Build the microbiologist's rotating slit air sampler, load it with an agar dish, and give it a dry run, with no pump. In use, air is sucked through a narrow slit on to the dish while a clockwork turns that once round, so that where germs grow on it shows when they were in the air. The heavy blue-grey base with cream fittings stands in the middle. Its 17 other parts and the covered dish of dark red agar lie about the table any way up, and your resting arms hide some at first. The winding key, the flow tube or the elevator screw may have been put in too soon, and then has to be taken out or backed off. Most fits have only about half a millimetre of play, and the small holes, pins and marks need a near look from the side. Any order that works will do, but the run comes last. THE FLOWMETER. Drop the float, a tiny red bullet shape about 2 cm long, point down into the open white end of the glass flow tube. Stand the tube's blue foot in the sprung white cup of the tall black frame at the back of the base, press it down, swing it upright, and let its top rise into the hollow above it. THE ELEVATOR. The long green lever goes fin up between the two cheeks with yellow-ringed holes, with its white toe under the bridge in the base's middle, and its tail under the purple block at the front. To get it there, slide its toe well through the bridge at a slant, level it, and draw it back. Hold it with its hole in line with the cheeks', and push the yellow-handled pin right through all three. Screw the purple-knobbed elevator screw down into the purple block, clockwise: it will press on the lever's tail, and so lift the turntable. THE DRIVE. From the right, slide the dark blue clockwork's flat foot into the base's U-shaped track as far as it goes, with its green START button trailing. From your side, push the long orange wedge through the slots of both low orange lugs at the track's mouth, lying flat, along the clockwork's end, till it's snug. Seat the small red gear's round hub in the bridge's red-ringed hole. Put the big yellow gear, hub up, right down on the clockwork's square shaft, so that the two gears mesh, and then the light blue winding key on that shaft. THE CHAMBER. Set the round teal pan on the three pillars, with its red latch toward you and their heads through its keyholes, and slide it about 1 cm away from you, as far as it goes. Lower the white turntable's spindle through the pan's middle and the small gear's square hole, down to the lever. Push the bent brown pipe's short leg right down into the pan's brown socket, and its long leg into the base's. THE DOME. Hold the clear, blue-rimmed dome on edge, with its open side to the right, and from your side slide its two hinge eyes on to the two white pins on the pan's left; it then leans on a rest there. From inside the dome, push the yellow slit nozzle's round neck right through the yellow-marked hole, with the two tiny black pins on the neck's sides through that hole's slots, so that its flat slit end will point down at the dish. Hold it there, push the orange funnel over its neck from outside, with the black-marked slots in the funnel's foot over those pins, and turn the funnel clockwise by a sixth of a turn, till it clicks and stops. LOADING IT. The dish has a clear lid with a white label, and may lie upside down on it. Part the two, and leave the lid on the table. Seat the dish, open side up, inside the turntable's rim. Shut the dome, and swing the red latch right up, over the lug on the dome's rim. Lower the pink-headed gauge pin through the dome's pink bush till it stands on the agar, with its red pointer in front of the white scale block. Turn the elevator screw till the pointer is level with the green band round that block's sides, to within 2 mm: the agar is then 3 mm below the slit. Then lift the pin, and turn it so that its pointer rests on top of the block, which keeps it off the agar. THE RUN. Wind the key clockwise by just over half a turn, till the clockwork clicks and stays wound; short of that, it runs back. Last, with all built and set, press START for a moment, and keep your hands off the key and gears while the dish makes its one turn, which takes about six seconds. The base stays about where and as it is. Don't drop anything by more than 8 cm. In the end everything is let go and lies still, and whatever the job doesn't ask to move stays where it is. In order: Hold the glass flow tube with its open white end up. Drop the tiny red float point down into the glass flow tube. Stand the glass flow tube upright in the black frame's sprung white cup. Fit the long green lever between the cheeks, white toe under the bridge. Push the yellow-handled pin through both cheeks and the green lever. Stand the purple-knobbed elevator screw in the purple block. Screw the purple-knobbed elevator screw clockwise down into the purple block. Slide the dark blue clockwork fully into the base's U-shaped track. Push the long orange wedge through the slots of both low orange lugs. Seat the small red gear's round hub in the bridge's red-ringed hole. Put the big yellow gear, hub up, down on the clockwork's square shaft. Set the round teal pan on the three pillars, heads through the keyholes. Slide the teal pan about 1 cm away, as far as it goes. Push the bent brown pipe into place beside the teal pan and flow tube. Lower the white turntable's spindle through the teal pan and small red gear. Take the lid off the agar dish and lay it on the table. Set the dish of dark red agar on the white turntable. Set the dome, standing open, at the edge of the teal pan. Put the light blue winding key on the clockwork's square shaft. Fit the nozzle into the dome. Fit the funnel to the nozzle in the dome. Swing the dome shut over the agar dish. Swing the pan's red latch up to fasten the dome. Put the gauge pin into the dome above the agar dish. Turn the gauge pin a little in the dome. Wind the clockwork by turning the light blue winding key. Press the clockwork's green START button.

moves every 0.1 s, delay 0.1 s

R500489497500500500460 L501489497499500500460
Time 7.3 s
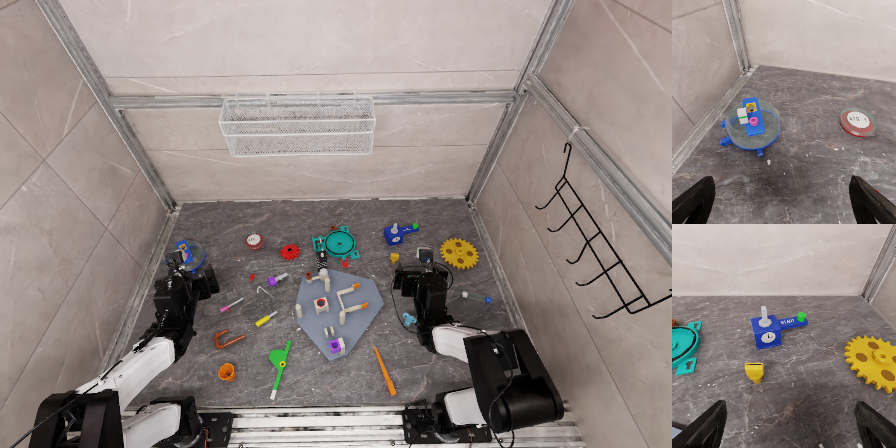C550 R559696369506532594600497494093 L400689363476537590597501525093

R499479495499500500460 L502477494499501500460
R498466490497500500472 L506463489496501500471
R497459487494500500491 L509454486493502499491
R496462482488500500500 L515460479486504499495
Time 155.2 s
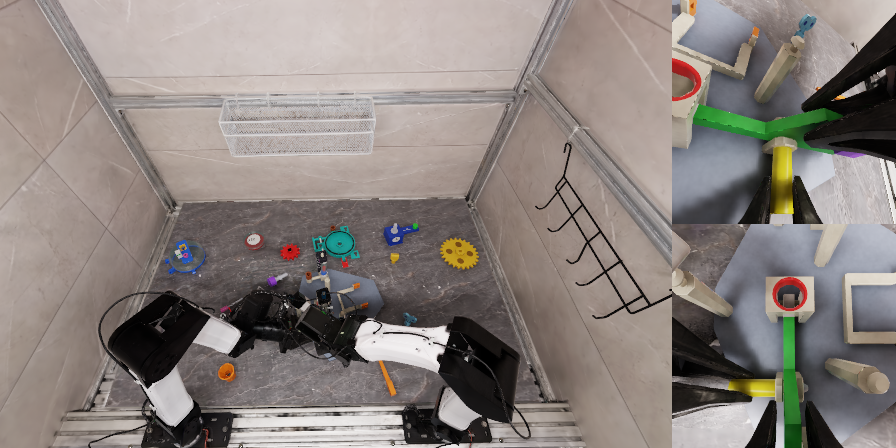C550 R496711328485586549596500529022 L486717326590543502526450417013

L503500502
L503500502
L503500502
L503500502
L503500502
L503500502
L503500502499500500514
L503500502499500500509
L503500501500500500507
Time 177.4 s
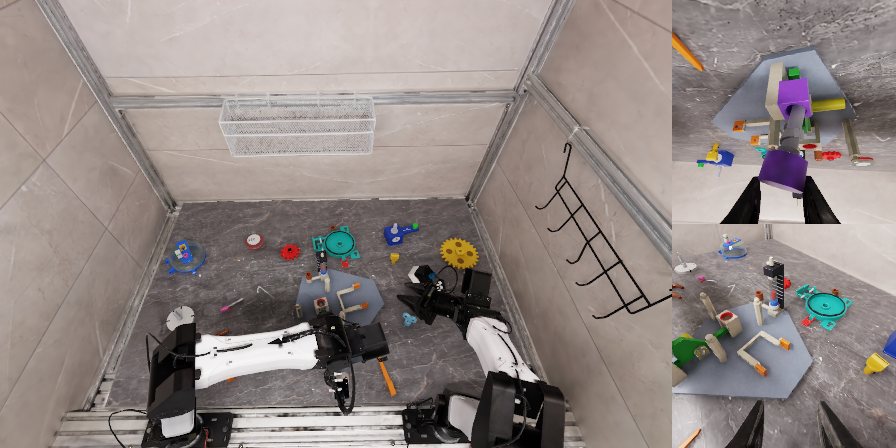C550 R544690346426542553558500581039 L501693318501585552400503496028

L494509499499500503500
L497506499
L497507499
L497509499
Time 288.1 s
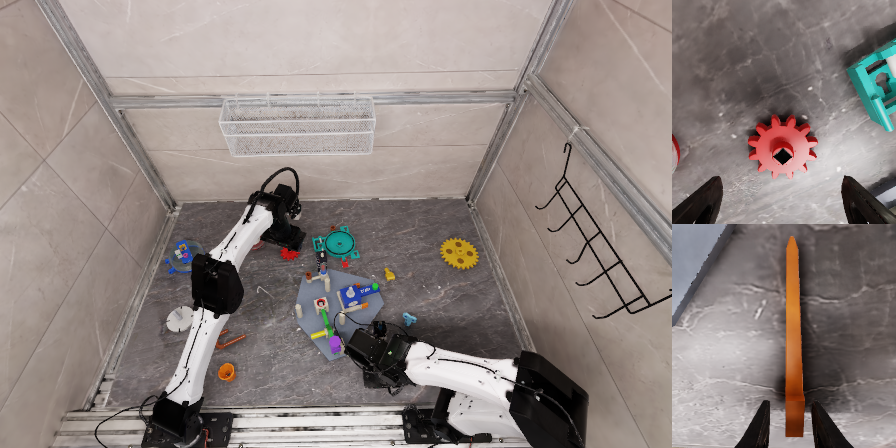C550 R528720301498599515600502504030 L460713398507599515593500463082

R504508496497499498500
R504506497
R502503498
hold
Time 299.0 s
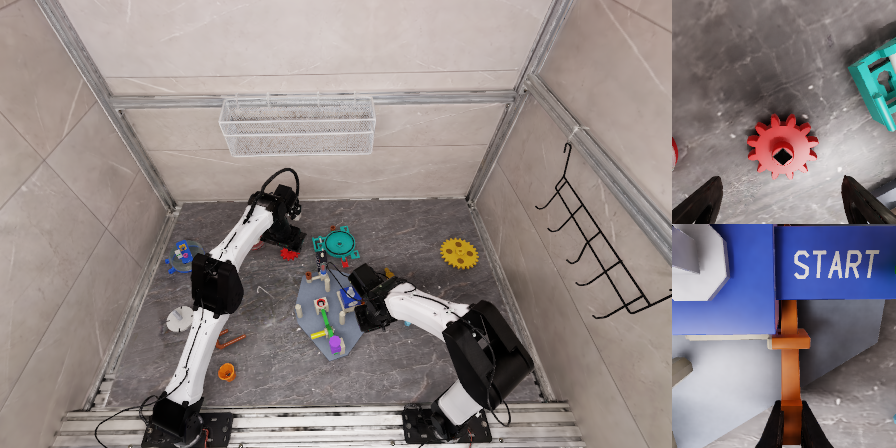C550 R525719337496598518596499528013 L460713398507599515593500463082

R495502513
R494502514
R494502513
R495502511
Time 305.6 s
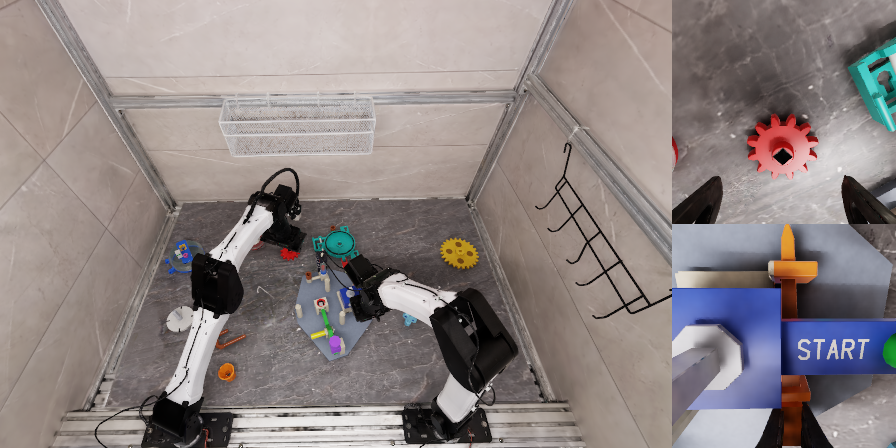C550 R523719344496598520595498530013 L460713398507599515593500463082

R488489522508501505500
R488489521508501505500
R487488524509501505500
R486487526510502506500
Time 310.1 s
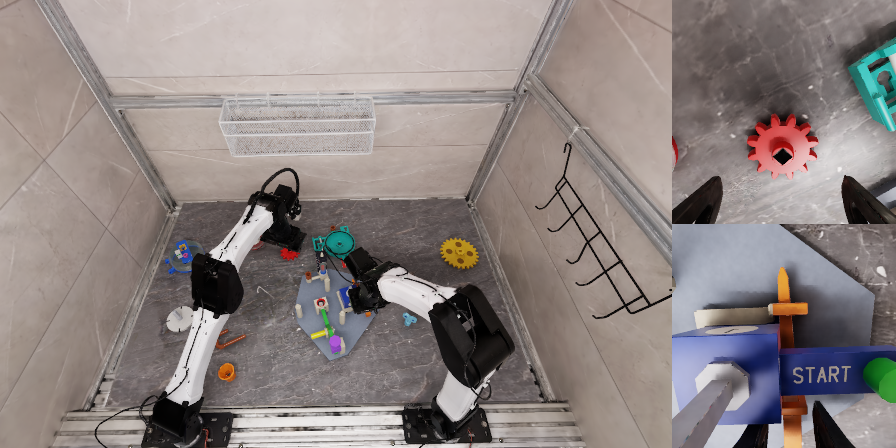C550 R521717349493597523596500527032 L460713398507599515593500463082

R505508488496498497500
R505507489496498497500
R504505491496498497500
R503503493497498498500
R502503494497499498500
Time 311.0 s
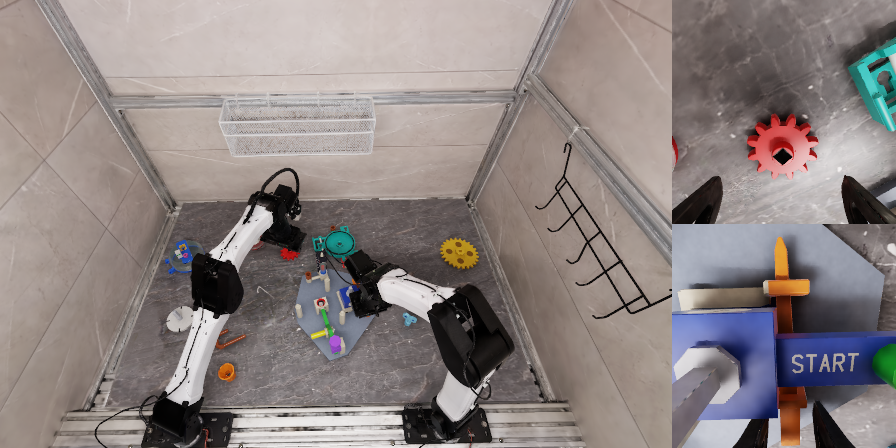C550 R522718346495598519596499528032 L460713398507599515593500463082

hold
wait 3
L498506502
L497513503
L498518504
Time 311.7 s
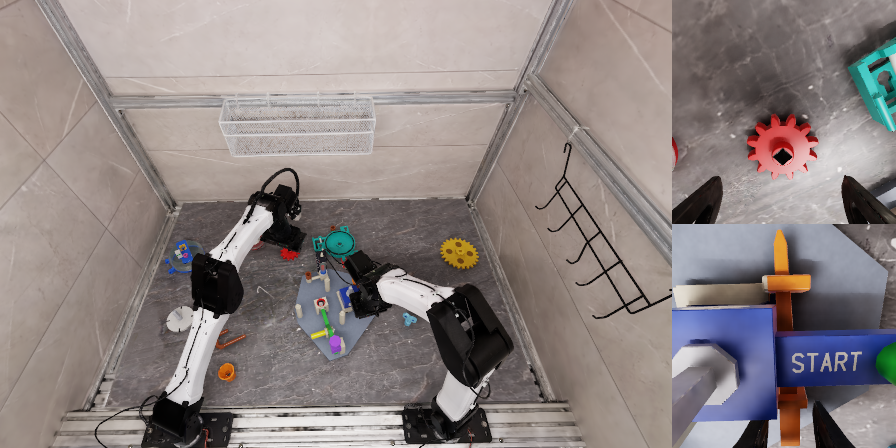C550 R523719346496598518596499528032 L460714398507599515593500463082

L500518504
L501513507
L501513507
L500511506
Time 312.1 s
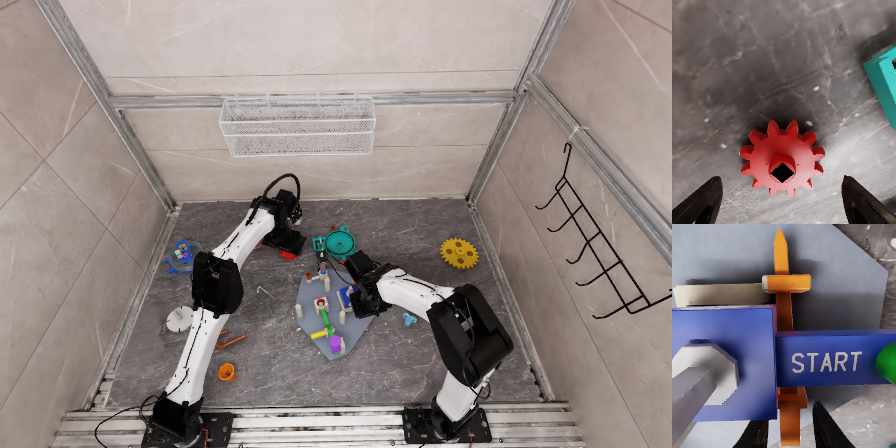C550 R523719346496598518596499528032 L460718398506599514593499463082

L500513505
L500514504
L500516503
L499515503
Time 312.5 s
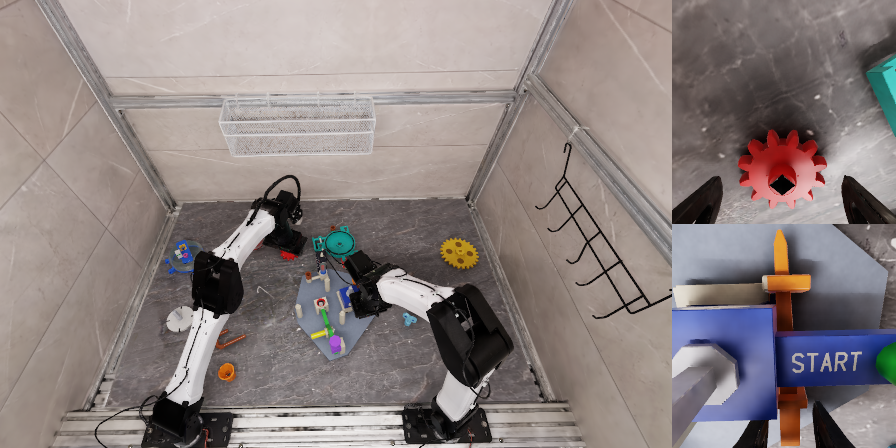C550 R523719346496598518596499528032 L461720399507599516593499463082

L499514501
L499512501
L498512500
L498511500
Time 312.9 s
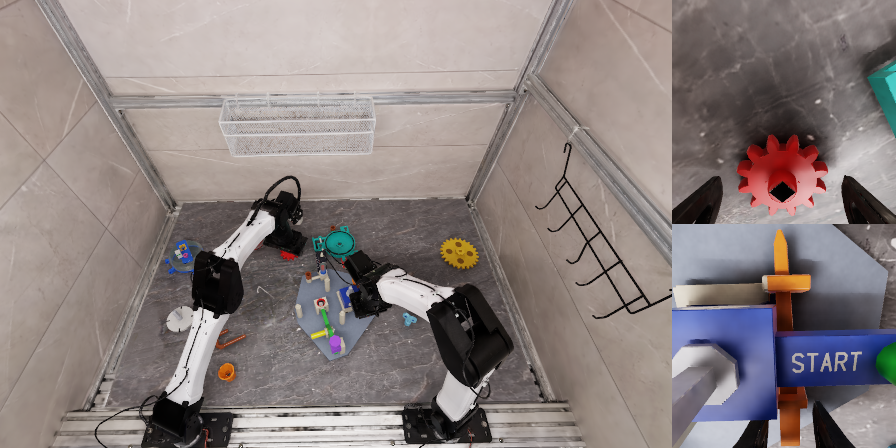C550 R523719346496598518596499528032 L461720399507598516593499463082

L498511500
L499509501
L498509500
L498509500
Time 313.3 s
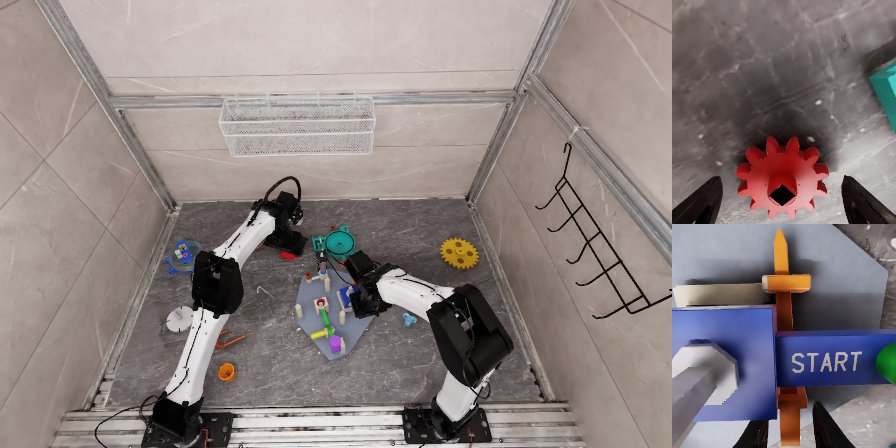C550 R523719346496598518596499528032 L461721400507598516593500462082

L498507499
L498505499
L499503499
L499501500
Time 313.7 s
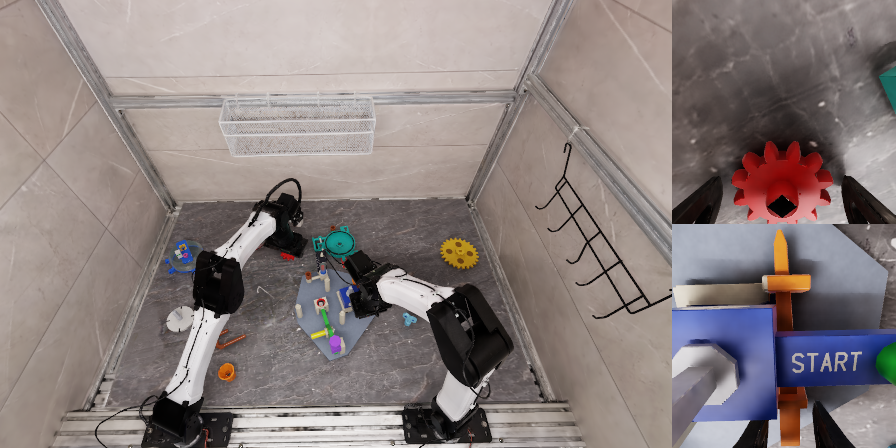C550 R523719346496598518596499528032 L461723399507599515592500462082

hold
L499500500500500500472
L499500500501500500472
L500500500501500500485
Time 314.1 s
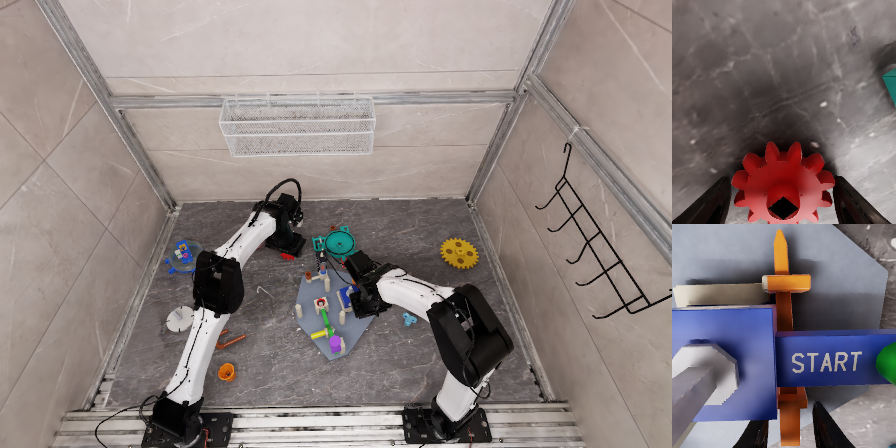C550 R523719346496598518596499528032 L461723399507599515593500462067

L500500500500500500491
L500500500500500500491
L500499500500500500491
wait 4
R500494499 L503492494497498497490
R500487498 L507485487493496494490
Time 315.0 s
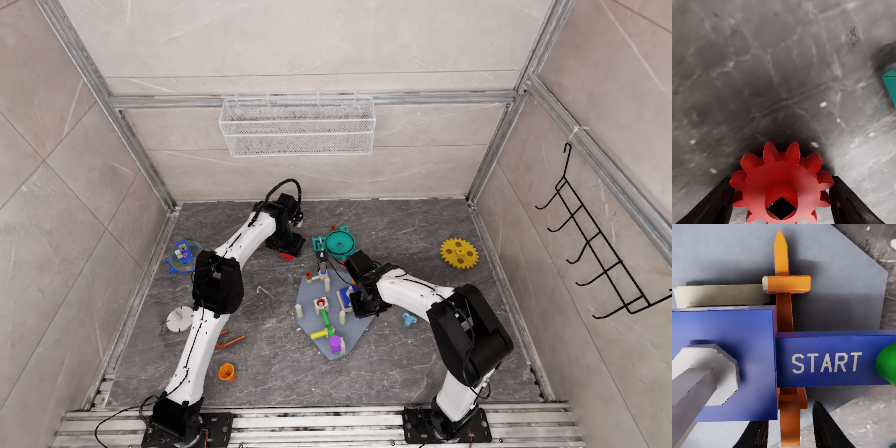C550 R523719346496598519596499528032 L461723399507599516592499462065

R501479495 L515466489493490483490
R502471493 L524449494495484472490
R509453494498493501500 L523437495495479464490
R515438496495487502500 L521421494495476460490
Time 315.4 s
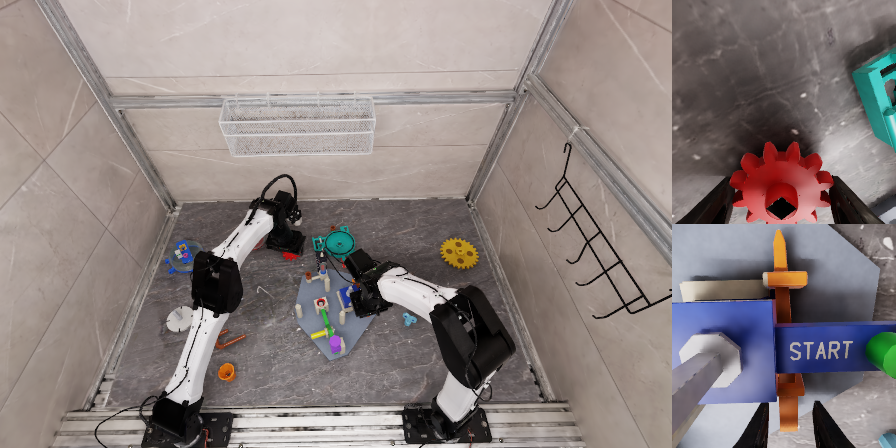C550 R523715345496598517596498528032 L464720397519598509594484471065

R508426518501481511500 L520407495497475457490
R501422536507477520500 L521401497499475456490
R487426540514471527540 L520405496498475455490
R474430538519467531540 L519410495497476455490
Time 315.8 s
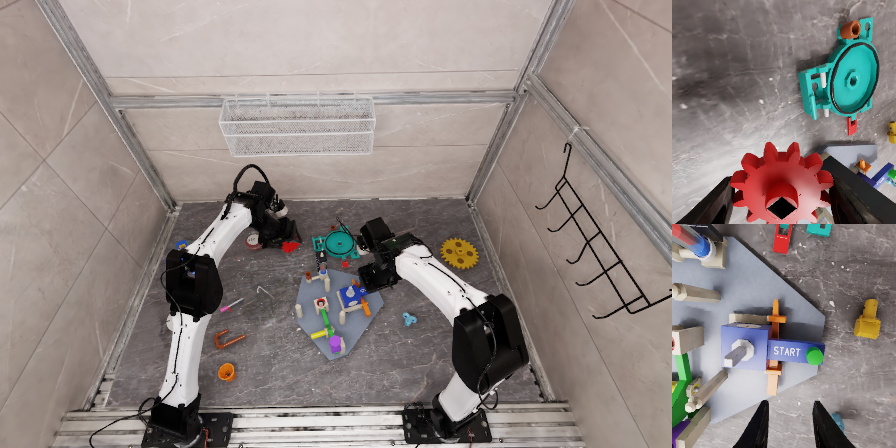C550 R525693356482596523591507540042 L465702394550586511587450499065

R462441528520463532524 L515412495497476455490
R455447525522462534505 L512411496498477455490
R450453522522461534500 L509409494499477456490
R449457519523461535500 L506409493500478457490
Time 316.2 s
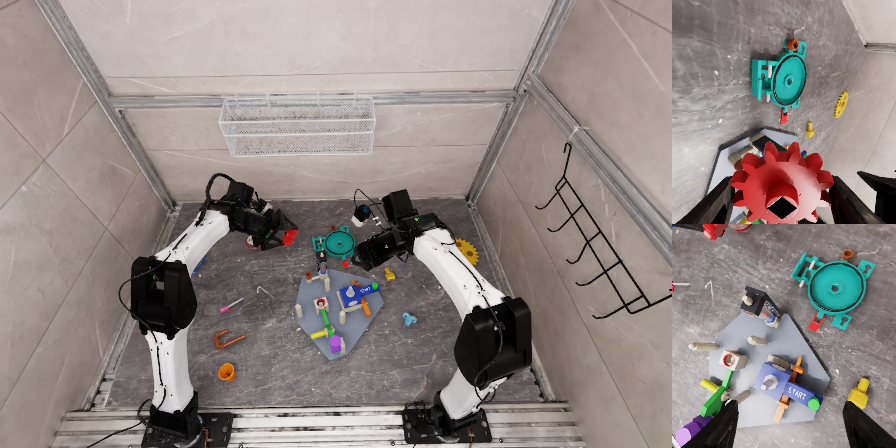C550 R517677367448581529571522568076 L466686390573565522559424527065

R448458516523461535500 L504413490501480460490
R449457513524461536500 L501418489502482462490
R450457510524462536500 L500429487502485467490
R451459507524462537500 L499439485502487471490
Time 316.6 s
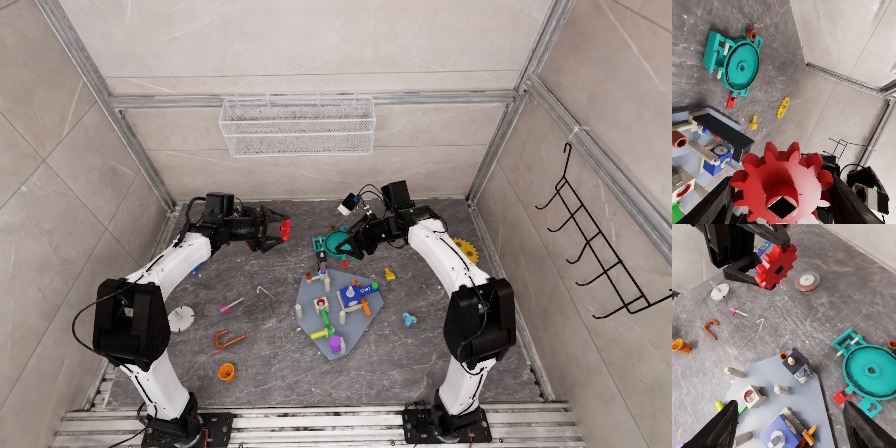C550 R503670374419556517536525590076 L465672385583541537523413544065

R452461505522462537500 L501451484503492479490
R454463503521462537500 L503461482504495485490
R451464506521463535500 L504464488506498490490
R452466509522465533500 L504468492508500493490
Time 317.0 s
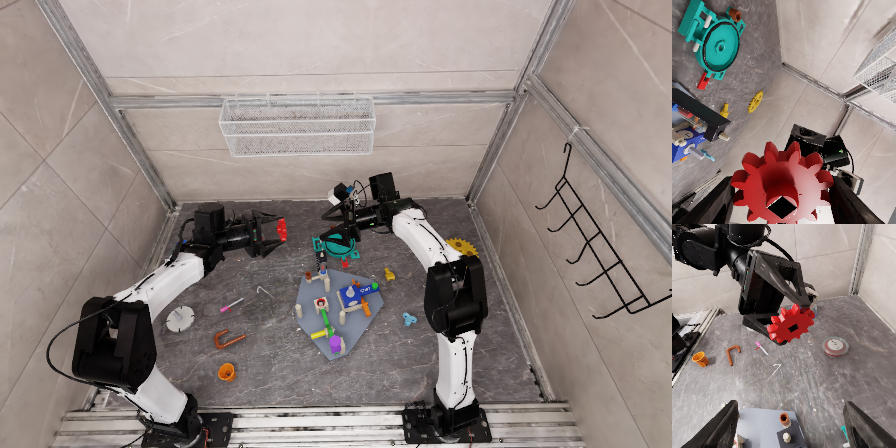C550 R489663380403525495498513599076 L464667381585529545502414551065

R459474506518474525500 L505469496509501495490
R467483501513482517500 L505471495509501496490
R479490491505489509500 L504473494508501497490
R486492488502492506500 L504474494508502497490
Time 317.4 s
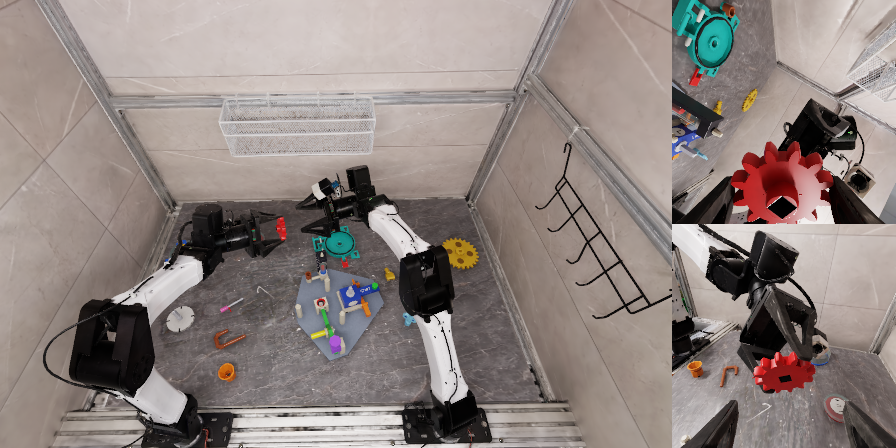C550 R475660384403507476475494597076 L464665381585526546499414550065

R493494489500494504500 L503476495507501498490
R498496491499496502500 L503483496505501498490
R500491493500497502500 L502492498
R501490493501497502500 L502499499
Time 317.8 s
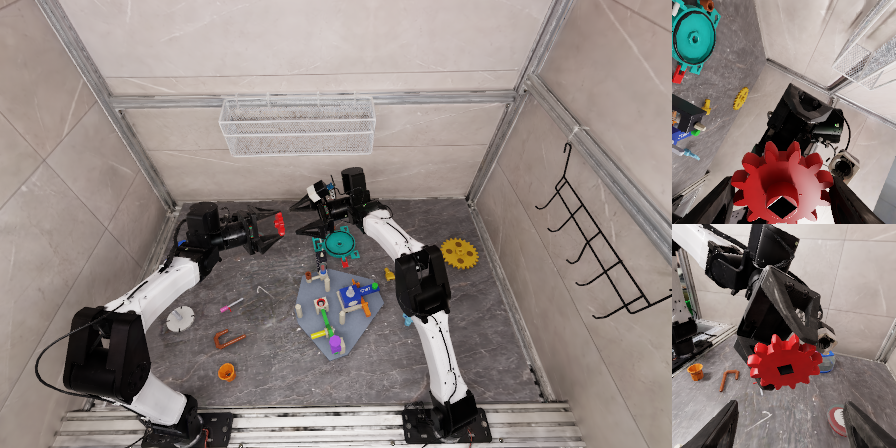C550 R472661384404504473473493596076 L464659380585521548497410544065

R501491492500497502500 L502502499
R501492492500497501500 L502503499
R501491493500497501500 L501503499
R501488494502498501500 L500503500
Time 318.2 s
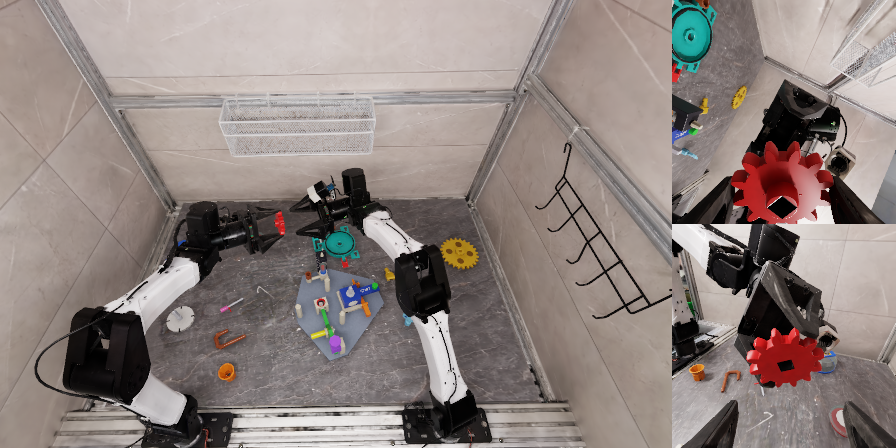C550 R472661383404504472471494596076 L464658380586520548497410544065

R500489495 L500503500
R500488496 L500503500
R500489498503500501500 L500503500
R500492499 L500502501
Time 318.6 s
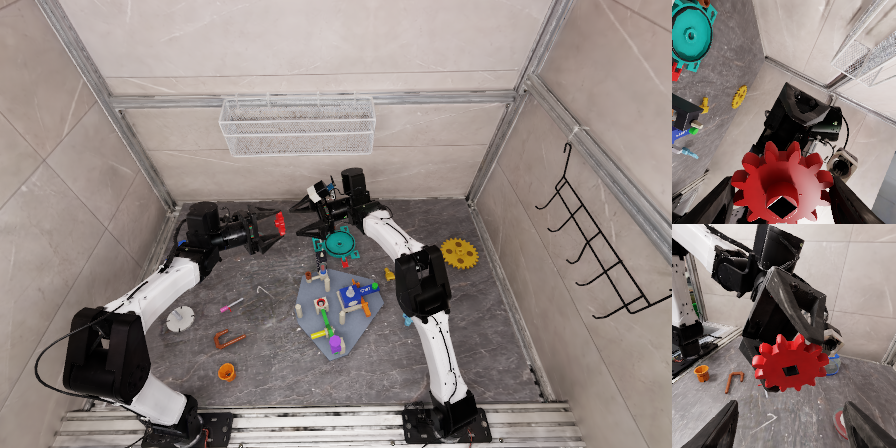C550 R472660382405503470470494595076 L465659380586521547497410544065

R500498500
R500502501
R500504502
R500504502
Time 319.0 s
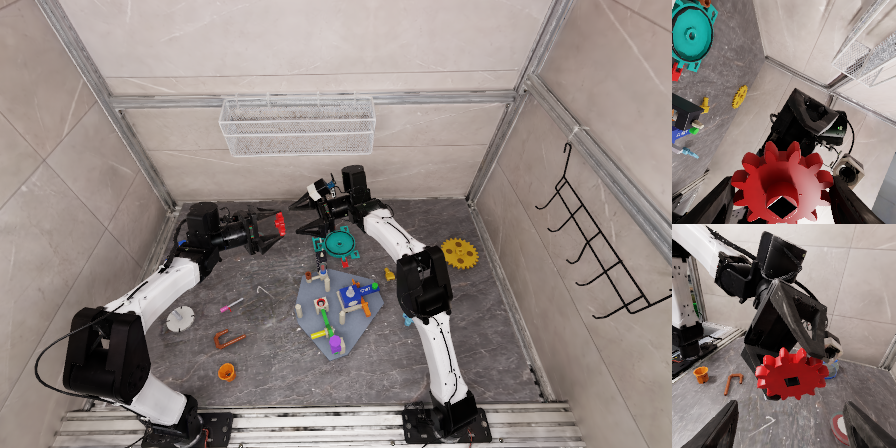C550 R472657381405503470470492595076 L465659379586521547497410544065

R500503502
R500503502
R500503501
R500503501
R500503501
R500503501
R500503501
R500503501
R500503501
R500503501
R500503501
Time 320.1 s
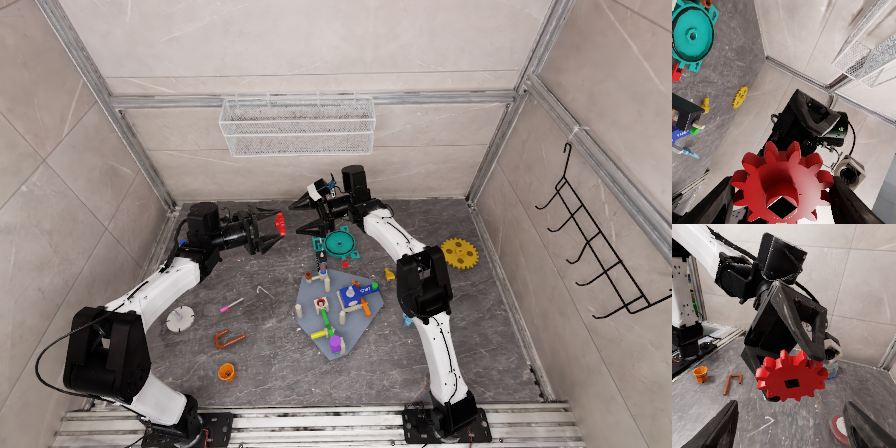C550 R472657381405503470470491595076 L465659380586521547497411545065

R500503501
R500503501
R495504500499499500500
R489504499
R484505498
R481507497
R481509498497499500500
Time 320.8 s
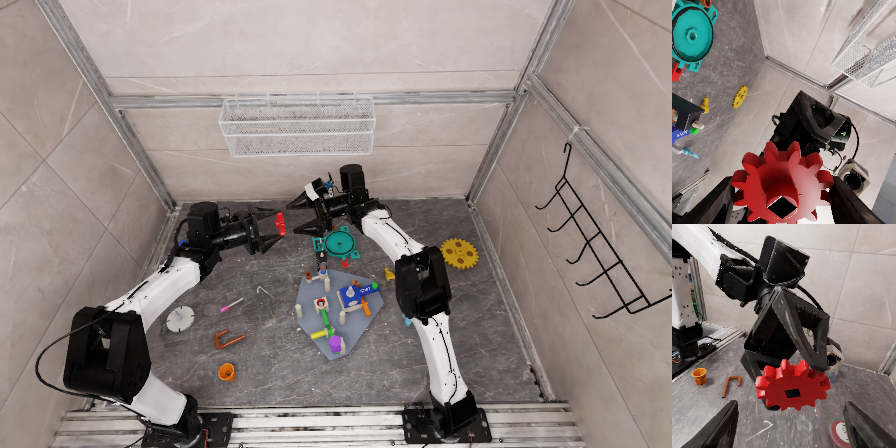C550 R470656380405503469469490594076 L465659380586521547497411545065

R484510500497500499500
R489510503
R490512504497501499500
R489512504497501499500
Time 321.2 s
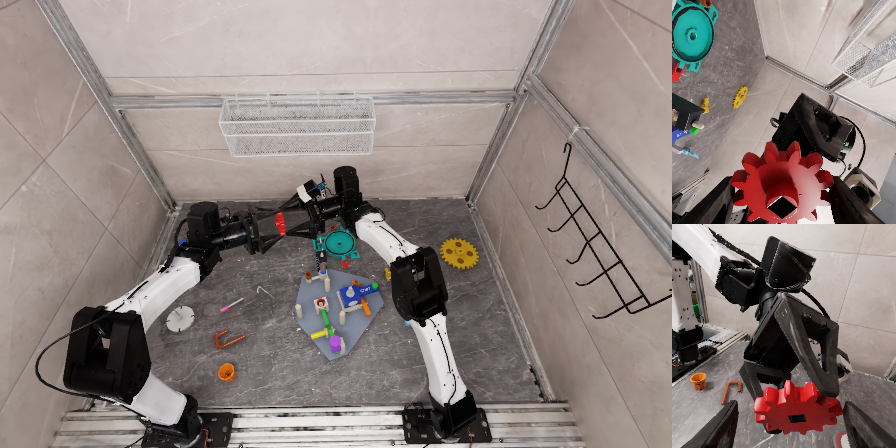C550 R466656379405502468468490594076 L465659380586521547497411545065

R487512502
R487512501497501499500
R490512502497501499500
R494514504497501498500
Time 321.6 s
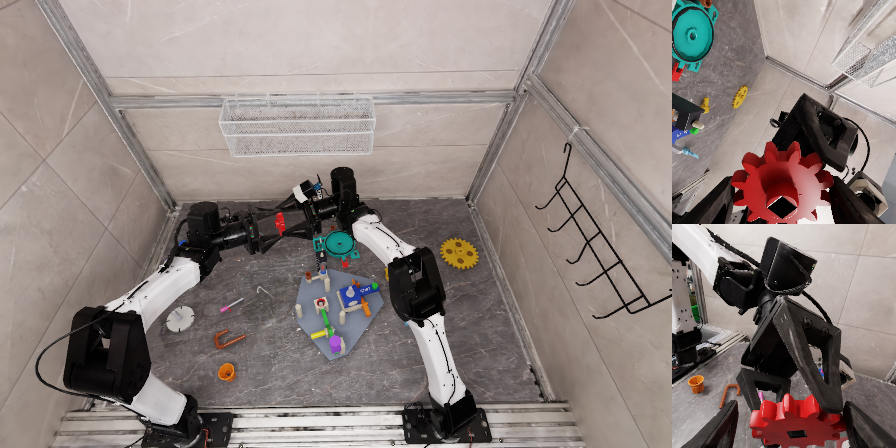C550 R463655378406502467467489594076 L465659380586521547497411545065

R496514505497501498500
R497515505496501498500
R497513505497501498500
R497512505497501499500
